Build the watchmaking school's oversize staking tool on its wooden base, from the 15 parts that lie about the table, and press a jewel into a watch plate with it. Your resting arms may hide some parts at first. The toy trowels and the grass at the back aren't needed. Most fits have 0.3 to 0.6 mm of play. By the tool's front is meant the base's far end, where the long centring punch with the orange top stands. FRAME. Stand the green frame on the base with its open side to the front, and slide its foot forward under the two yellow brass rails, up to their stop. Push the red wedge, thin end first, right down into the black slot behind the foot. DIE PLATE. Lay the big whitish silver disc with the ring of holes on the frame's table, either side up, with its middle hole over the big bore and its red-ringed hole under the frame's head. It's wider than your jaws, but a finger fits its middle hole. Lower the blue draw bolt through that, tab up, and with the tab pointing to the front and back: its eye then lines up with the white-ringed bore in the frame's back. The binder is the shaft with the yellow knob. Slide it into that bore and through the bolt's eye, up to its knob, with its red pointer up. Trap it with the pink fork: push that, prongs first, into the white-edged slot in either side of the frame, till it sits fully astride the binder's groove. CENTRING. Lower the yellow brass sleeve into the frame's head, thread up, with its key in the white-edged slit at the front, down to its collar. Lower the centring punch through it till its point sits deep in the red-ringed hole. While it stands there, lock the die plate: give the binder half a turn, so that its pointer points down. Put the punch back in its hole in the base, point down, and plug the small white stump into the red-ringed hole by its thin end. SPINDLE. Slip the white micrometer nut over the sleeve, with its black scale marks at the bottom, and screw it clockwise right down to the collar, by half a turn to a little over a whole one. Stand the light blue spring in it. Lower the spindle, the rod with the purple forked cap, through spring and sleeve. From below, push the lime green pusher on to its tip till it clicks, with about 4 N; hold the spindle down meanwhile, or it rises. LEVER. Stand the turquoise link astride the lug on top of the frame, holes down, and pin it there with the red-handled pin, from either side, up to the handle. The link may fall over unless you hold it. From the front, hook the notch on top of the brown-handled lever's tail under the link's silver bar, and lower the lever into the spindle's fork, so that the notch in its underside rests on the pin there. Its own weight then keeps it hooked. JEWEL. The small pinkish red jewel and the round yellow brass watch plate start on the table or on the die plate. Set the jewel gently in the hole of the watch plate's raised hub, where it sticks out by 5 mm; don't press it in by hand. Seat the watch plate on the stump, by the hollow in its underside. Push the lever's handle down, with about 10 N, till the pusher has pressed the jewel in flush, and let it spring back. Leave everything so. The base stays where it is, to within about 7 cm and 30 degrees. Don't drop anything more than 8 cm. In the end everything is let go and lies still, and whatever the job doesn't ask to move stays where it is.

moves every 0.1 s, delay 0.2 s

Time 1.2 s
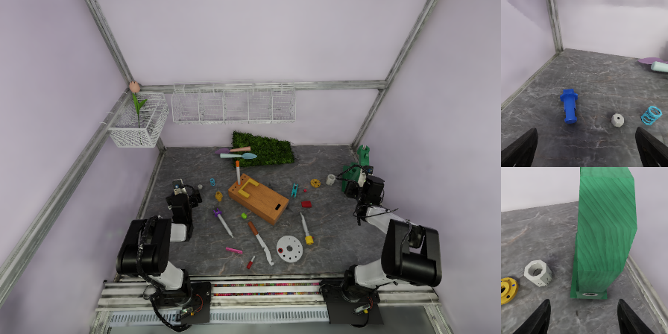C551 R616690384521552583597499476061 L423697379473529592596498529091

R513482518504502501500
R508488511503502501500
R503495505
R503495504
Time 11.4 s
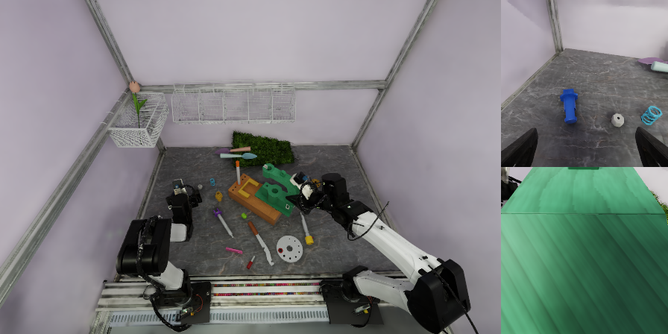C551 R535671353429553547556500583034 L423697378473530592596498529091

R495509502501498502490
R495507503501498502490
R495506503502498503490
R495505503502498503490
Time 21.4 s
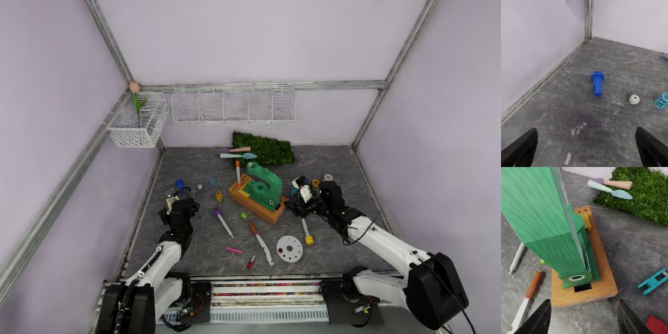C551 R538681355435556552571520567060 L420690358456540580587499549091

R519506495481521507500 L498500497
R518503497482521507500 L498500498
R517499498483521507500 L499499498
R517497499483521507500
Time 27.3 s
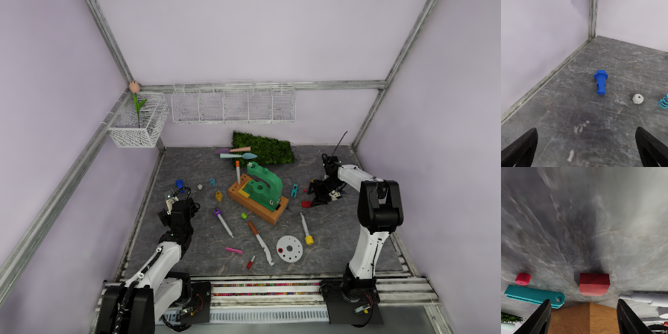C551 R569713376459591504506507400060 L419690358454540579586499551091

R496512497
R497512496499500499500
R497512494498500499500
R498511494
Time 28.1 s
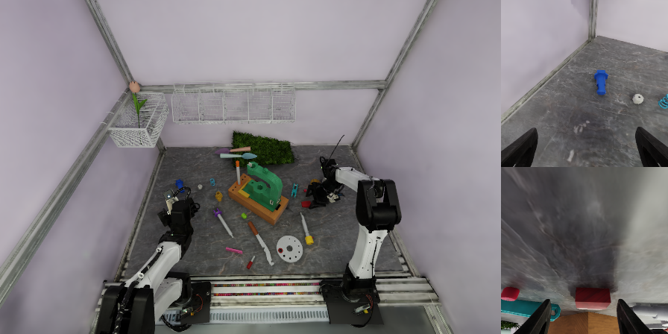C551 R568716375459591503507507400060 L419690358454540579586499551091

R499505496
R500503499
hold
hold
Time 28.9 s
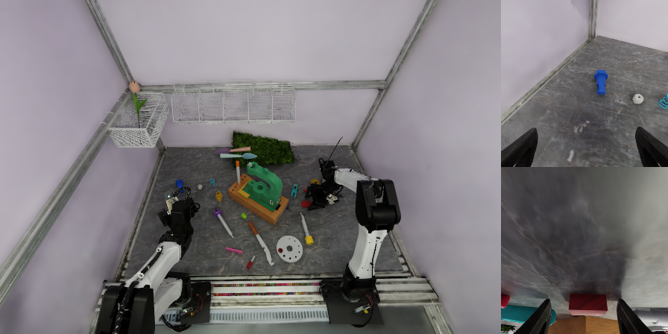C551 R567718374459591503507506400035 L419690358454540579586499551091

R500499500500499500472
R500500500500500500472
R500500500500500500472
hold
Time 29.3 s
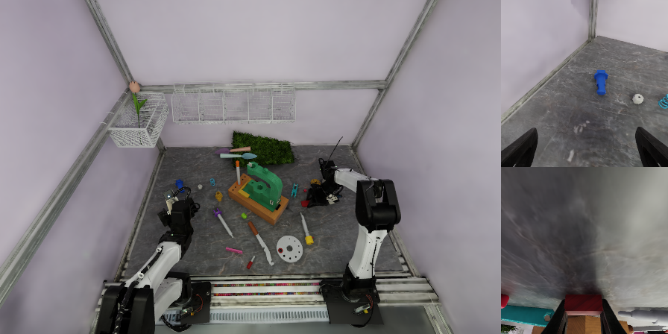C551 R567718374459591502507506400029 L419690358454540579586499551091

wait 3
R500492497499499499490
R501485494498499499490
R500476497503495498490
R500468502510491498490
R498466502518486497490
R497466501523483496490
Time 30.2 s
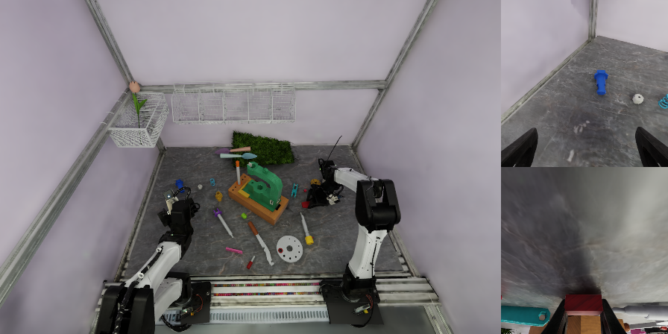C551 R567716372461592499510503401029 L419690358454540579586499551091

R496471495524481495490
R496478493524480494490
R496480493524480494490
R496479495525480494490
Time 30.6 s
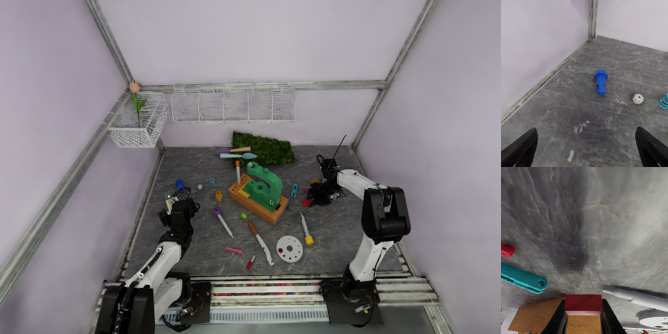C551 R565707368464593510529522407029 L419690358454540579586499551091

R496477496526481495490
R496477497526481495490
R496478498526481495490
R495478500526480494490
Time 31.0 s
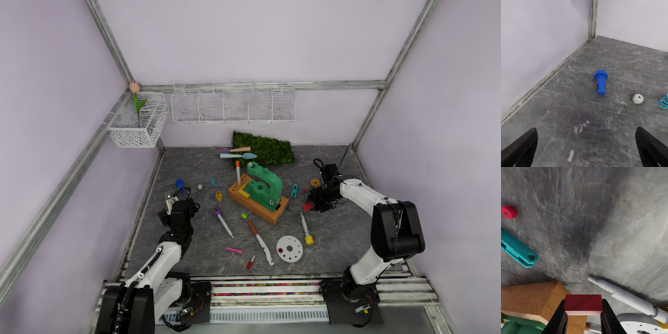C551 R563703362465591521547536419029 L419690358454540579586499551091

R494479501526480494490
R494479503527480494490
R493480504527480494490
R492480505527481495490
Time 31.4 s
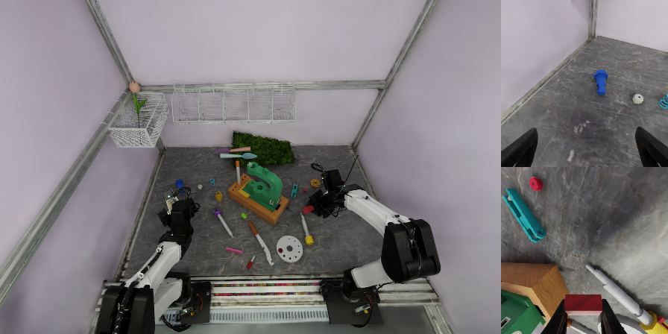C551 R561700358465589530561546435029 L419690358454540579586499551091

R490480507528480495490
R489480508528480495490
R489479508528480495490
R488478508528480495490
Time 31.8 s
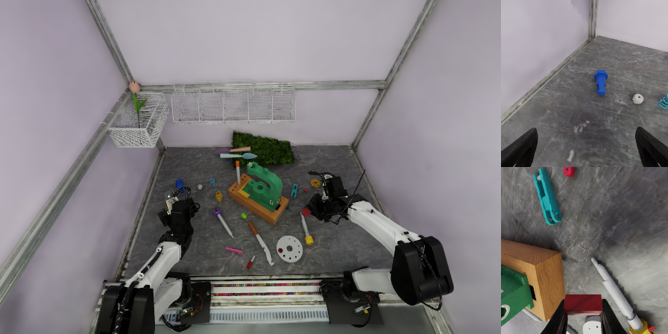C551 R558697355462584540575553460029 L419690358454540579586499551091

R488477508529480496490
R487477507529480496490
R487477507529480496490
R486476507529480497490
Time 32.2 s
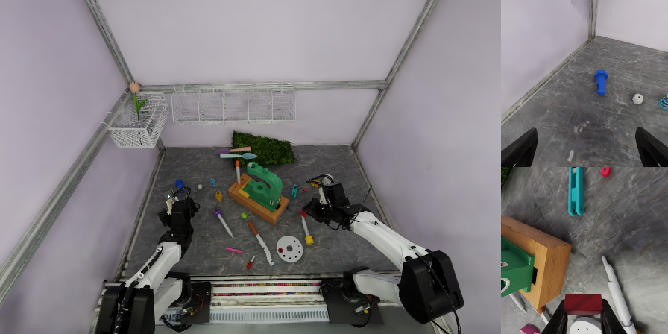C551 R556695352459578546582554482029 L419690358454540579586499551091

R486475507529480497490
R485474506529479497490
R482473506530478497490
R481473506530478498490
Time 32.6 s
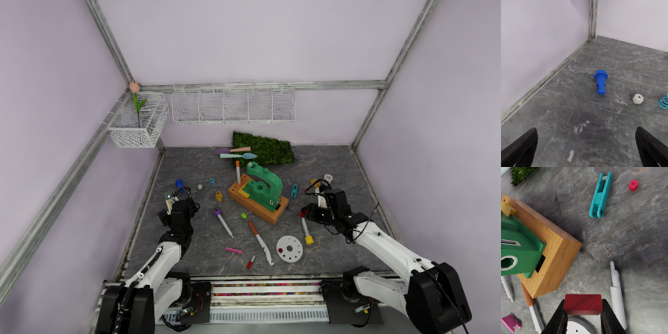C551 R553694350453571553586549511029 L419690358454540579586499551091

R480474507530478498490
R480473508531478499490
R478473509531477499490
R478473509532477499490
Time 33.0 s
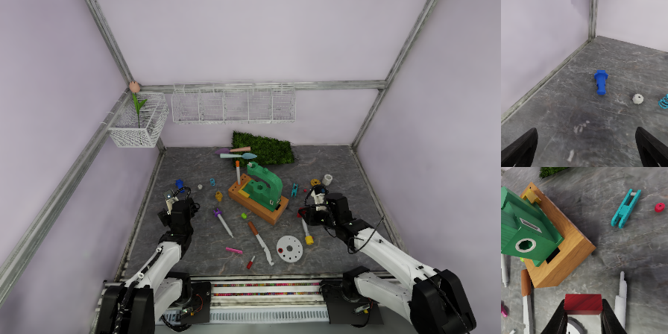C551 R549693349445563555584541536029 L419690358454540579586499551091

R478473510532478499490
R479476510531478498490
R479477509531478498490
R479476508531477498490
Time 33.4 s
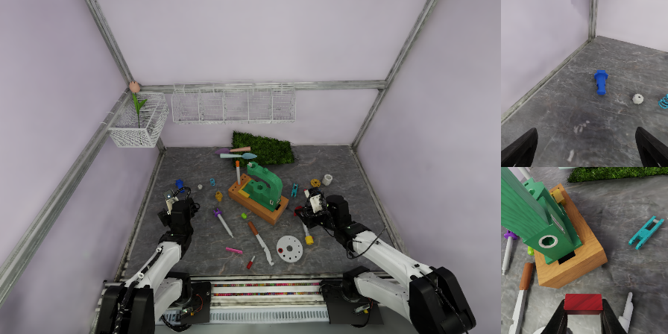C551 R546692350438555556577530556029 L419690358454540579586499551091

R480477507530478499490
R482477507529480499490
R485478505525484500490
R488480505522487500490
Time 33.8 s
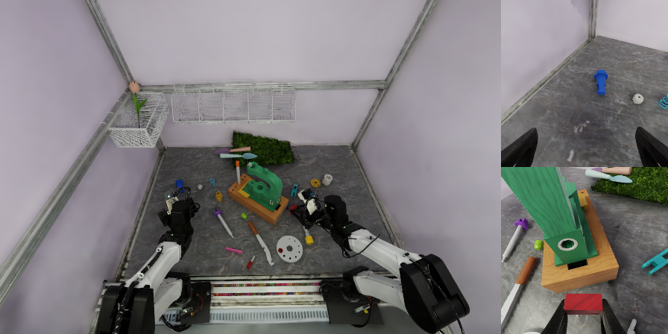C551 R541693350430549552565515574029 L419690358454540579586499551091

R490482505520488500490
R492487504515491501490
R495488503512493502490
R497486503510495503490
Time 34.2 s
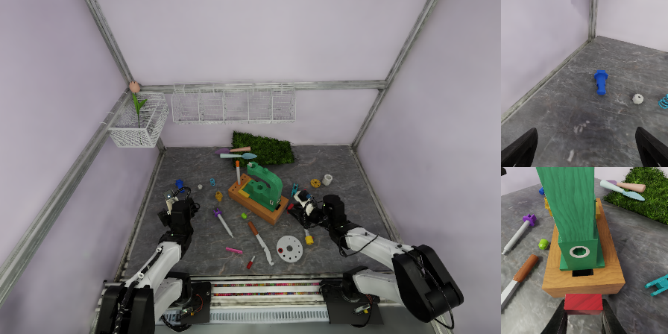C551 R539693351426545549557505582029 L419690358454540579586499551091

R497485502509496503490
R497485502509497503490
R497485502509497503490
R497485502508498503490
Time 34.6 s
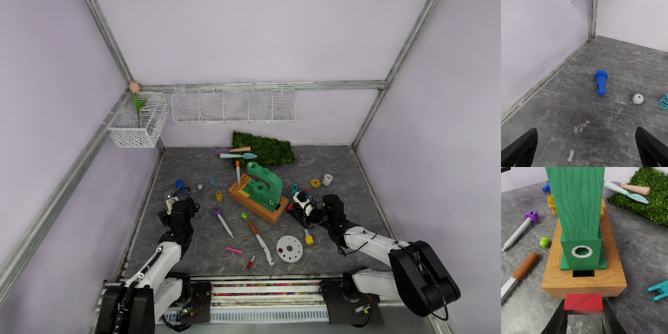C551 R538693351425545549556503583029 L419690358454540579586499551091

R498485502508498504490
R498486502507498503490
R499488502506498503490
R499490502505499502490
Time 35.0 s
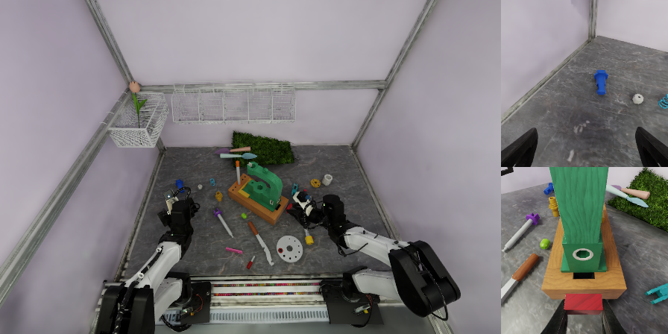C551 R538692351424542549555501584029 L419690358454540579586499551091

R500493501503500501490
R500497500
hold
R500502500
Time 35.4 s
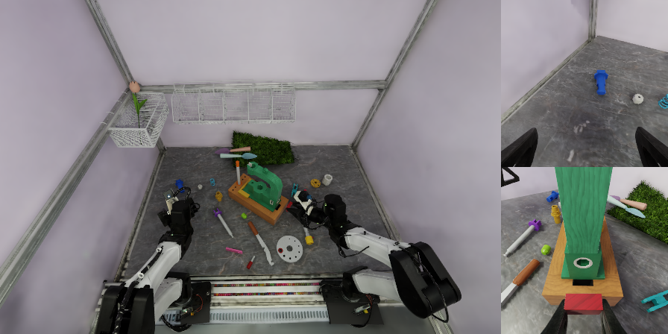C551 R538689351423538550554498584029 L419690358454540579586499551091

R500503500
R500503500
R501503500
R501503500
R501503500
R501502500
R501502500
R501502500
R500502500
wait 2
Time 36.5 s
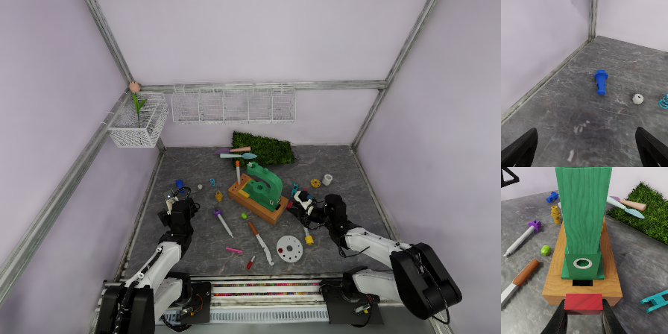C551 R538690351423539550554498584029 L419690358454540579586499551091

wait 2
R499500500
R497500500500499501490
R496500501
R494500503500499502490
R492498505
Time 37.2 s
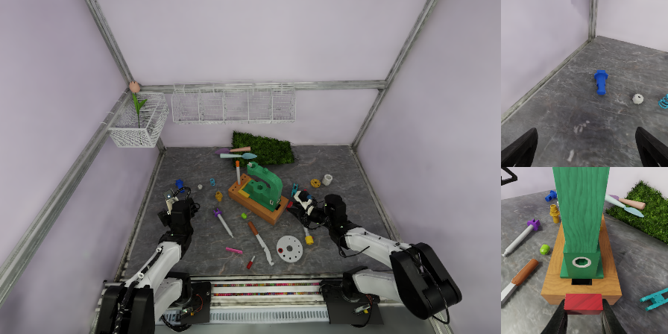C551 R538691351423540550555499584029 L419690358454540579586499551091

R491495507502500503490
R487494511503501503490
R485492515504501504490
R484493516504501504490
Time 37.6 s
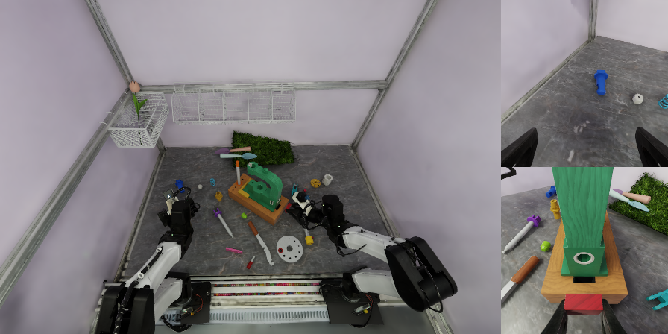C551 R536694352423542549554501584029 L419690358454540579586499551091

R485490518505501504490
R486487516506501504490
R489485513506501503490
R490486512505501503490
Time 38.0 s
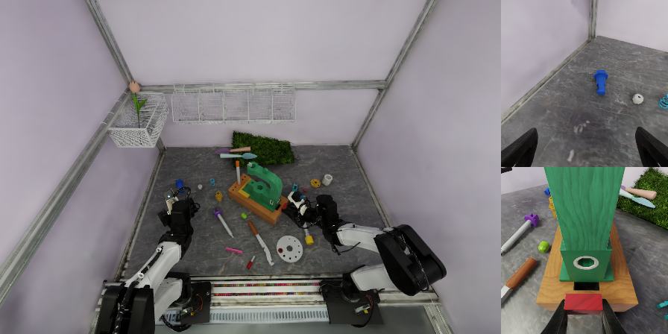C551 R533696354423542548554502584029 L419690358454540579586499551091

R490488511504500503490
R490492511503500503490
R491492510503500503490
R492491509503500503490
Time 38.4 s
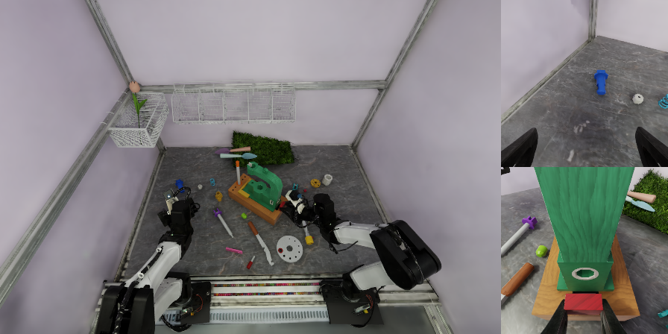C551 R531697355423541549554501584029 L419690358454540579586499551091

R492492507
R493492507
R494492506
R495492506
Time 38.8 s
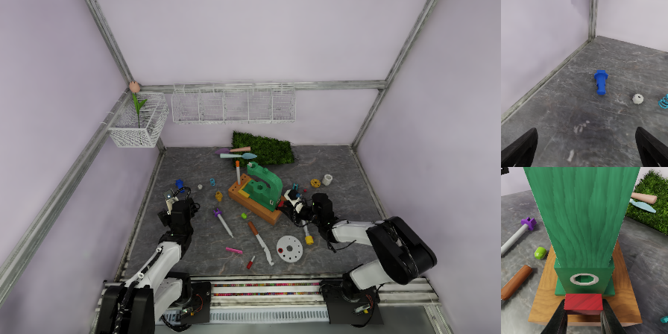C551 R530697356423541549554501584029 L419690358454540579586499551091

R495492505
R495492505
R495492505
R496493505
R497493504
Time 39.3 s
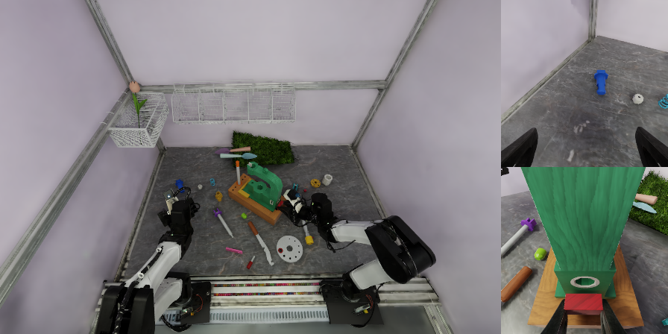C551 R529696357423540549554501584029 L419690358454540579586499551091

R498496502
R499497501
hold
hold
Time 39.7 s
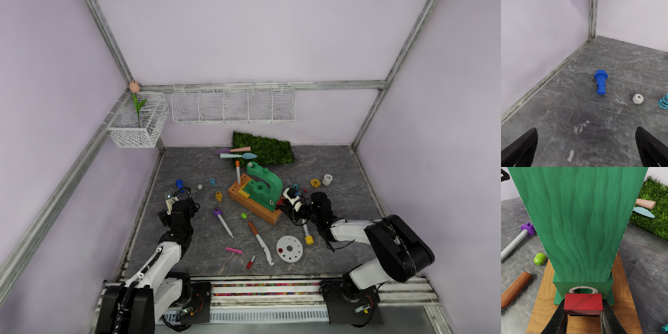C551 R529695357422538550554501584029 L419690358454540579586499551091

hold
R501500501
R502500501500500499490
R502500501
R502501501
R502502501
R501503501
R500504500
R499505499
R499505499
R500504500
R500504500
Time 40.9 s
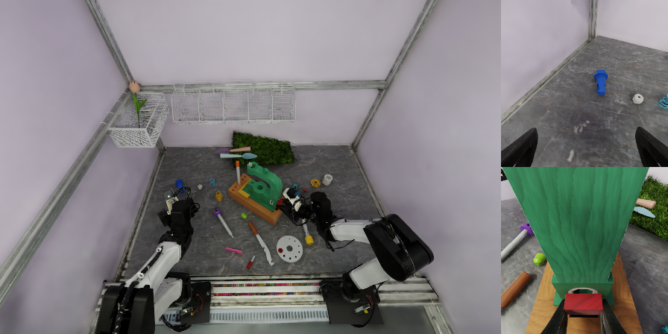C551 R528696358422539550554501584029 L419690358454540579586499551091

R500505500
R500505500
R500505500
R501505499
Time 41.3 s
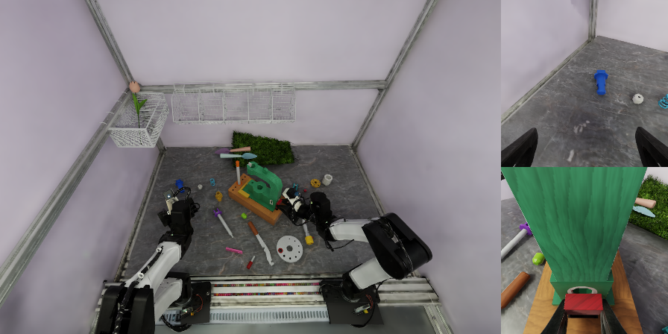C551 R528696358422539550554501584029 L419690358454540579586499551091

R501506499
R500506499
R500506499
R500507499
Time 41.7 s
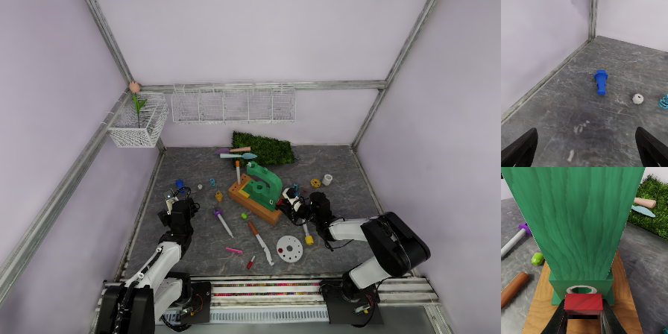C551 R528696358422538550554501584029 L419690358454540579586499551091

R500500500
hold
hold
hold
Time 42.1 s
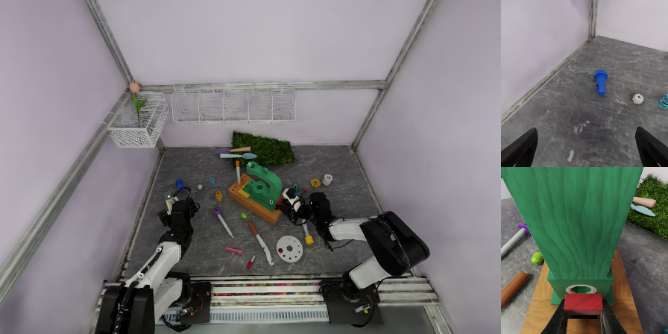C551 R528697358422539550554501584029 L419690358454540579586499551091

R500499500
R500497499
R501497498
R501497497
R502497497
R503498497
R503499497
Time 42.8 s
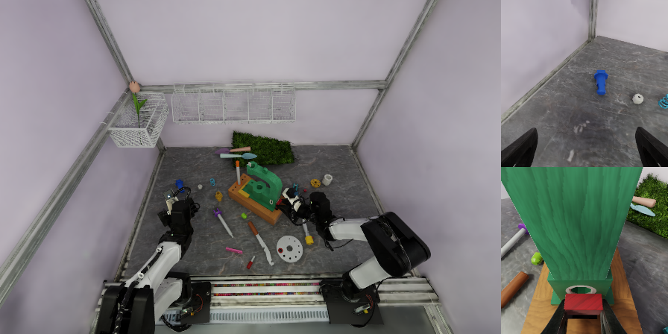C551 R528696358423539550555501584029 L419690358454540579586499551091

R503500497
R503500497
R503500497
R502501497
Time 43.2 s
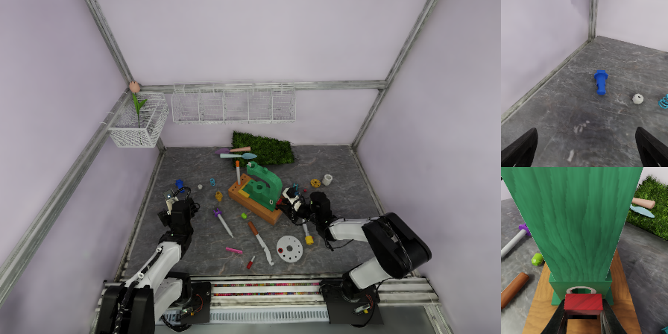C551 R528696358423539550555501584029 L419690358454540579586499551091

R501502497
R501504497
R501504497
R501503497
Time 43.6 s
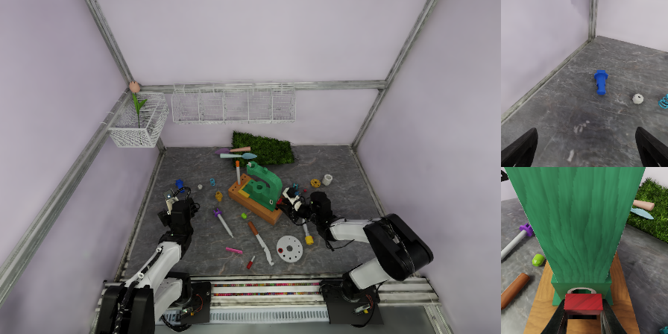C551 R528695358422538550554500584029 L419690358454540579586499551091

R501503497
R501502499
R500500500
hold
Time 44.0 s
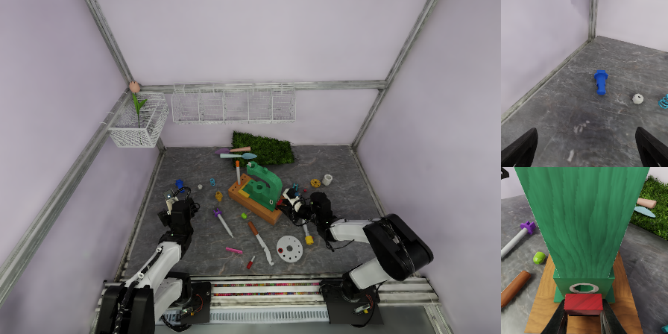C551 R529696357422539549554500584029 L419690358454540579586499551091

hold
R499500500
hold
R499502500
R499502500
R498503500
R498504500
R499505501
R499506502
R499506502
R499506501
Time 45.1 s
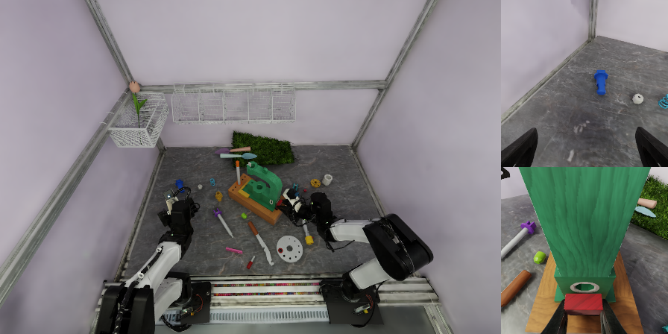C551 R529696357422539549554500584029 L419690358454540579586499551091

R499506501501501501490
R499507502
R499508502
R499508503
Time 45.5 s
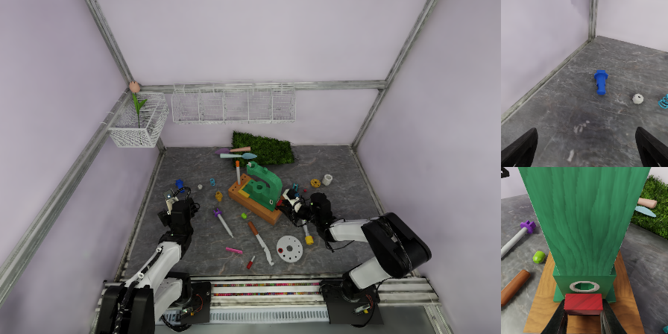C551 R529697357422538550554500584029 L419690358454540579586499551091

R498508502
R499509502
R499508502
R499507502
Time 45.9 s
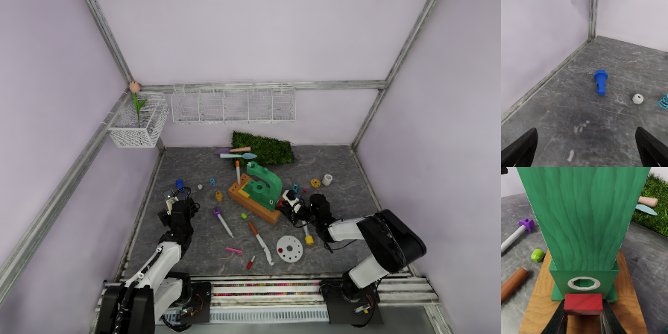C551 R528699358422538550554500584029 L419690358454540579586499551091

R499508501
R499509501499501500490
R499508501
R499506500
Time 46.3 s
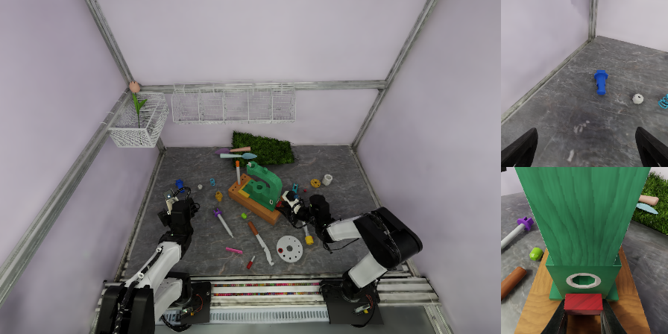C551 R528700358422538550554500584029 L419690358454540579586499551091

R499505500
R499505500
R499505500
R499505500
R500505500
R500503500
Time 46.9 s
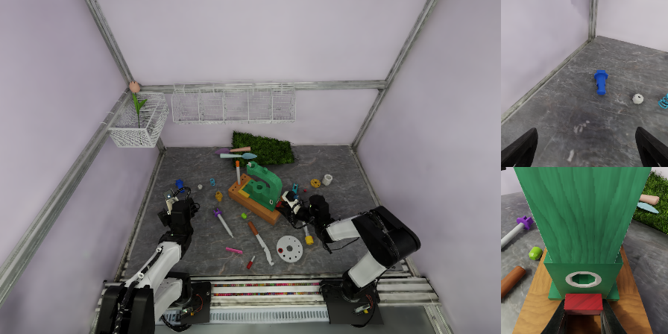C551 R528701358422538550554500584029 L419690358454540579586499551091

R500503500
R500502500
R500502500
R500502500
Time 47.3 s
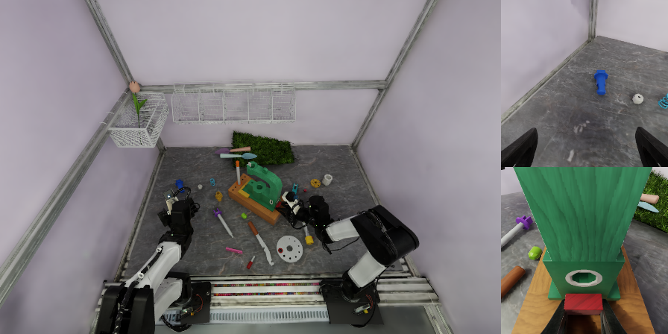C551 R528701358422538550554500584029 L419690358454540579586499551091

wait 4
R500502500499500499528
R500502500499500499528
R500501500499500500524
hold
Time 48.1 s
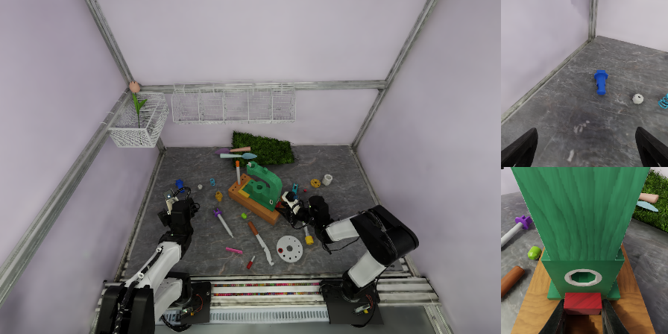C551 R528702357422538550554500584055 L419690358454540579586499551091

R501499502
R501499502
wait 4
R503499497
R508499494500499499500 L500499500
R516499487498499499500
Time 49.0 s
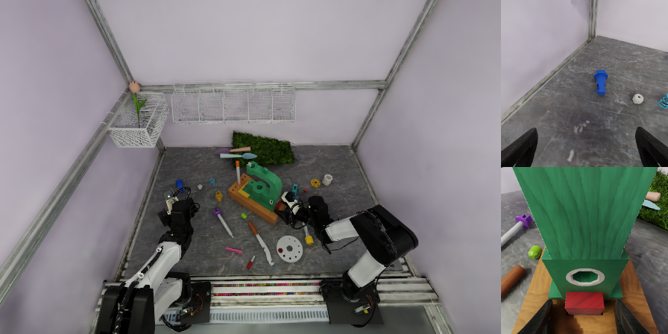C551 R528702358422539550554501584056 L419690358454540579586499551091

R523499480497499498500
R527499471495498495500
R527498466494497493500
R522496465494497491500
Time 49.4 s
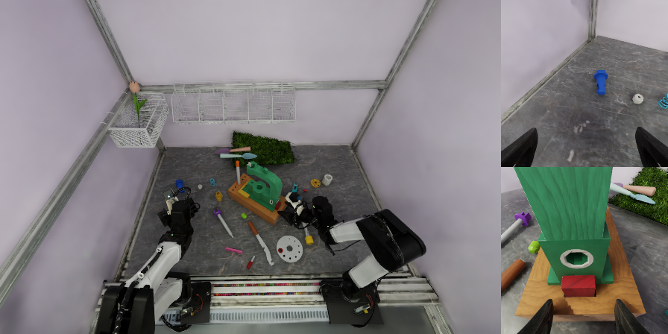C551 R534702355424542550556504583056 L419690358454540579586499551091

R519500464493496490500
R516506464491496488500
R516510465489497487500
R516510468489498485500
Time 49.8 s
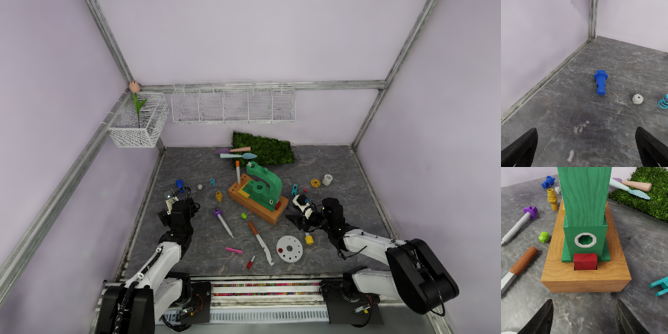C551 R541697346427550547555503583056 L419690358454540579586499551091

R515506472490499484500
R513503477491499482500
R510503477491498481500
R508507479490498480500
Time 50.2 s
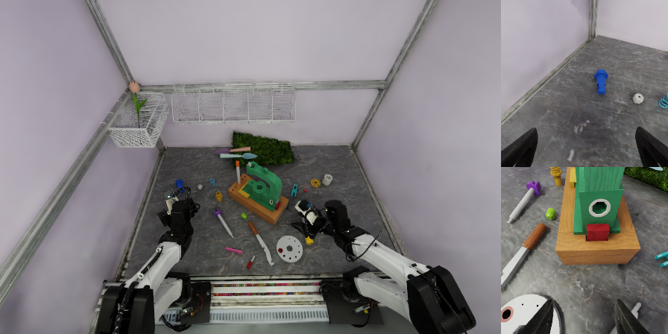C551 R544697339434562542556504583056 L419691357454540579586499551091

R508509482489499479500
R507510484489499478500
R506511485489499478500
R506512485489500478500
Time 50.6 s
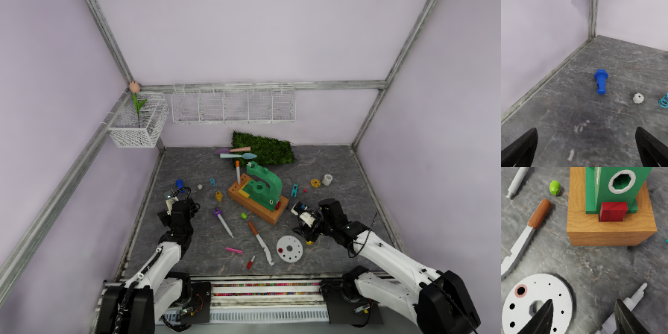C551 R544699334448580530554503584056 L419691357454540579586499551091

R506511485488500479500
R506510486488501479500
R506508487488501480500
R506508486489500480500
